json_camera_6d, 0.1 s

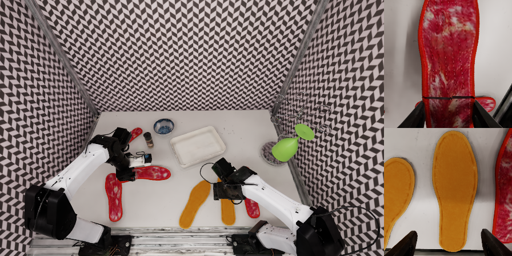R 150 287 821, -1 50 87, 100 -1 2, 79. L -263 201 834, 16 60 78, 28 73 -62, 57. Camera 896, -2 -63 -78
{"right": {"position": [0.150, 0.287, 0.821], "rotation": [-0.018, -0.868, 0.497, 1.000, -0.010, 0.018], "gripper": 0.079}, "left": {"position": [-0.263, 0.201, 0.834], "rotation": [0.948, -0.315, 0.052, 0.277, 0.732, -0.622], "gripper": 0.057}}

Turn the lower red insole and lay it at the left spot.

{"right": {"position": [0.083, 0.290, 0.803], "rotation": [0.298, -0.832, 0.469, 0.952, 0.224, -0.207], "gripper": 0.086}, "left": {"position": [-0.256, 0.207, 0.815], "rotation": [0.806, -0.552, 0.213, 0.570, 0.631, -0.525], "gripper": 0.039}}
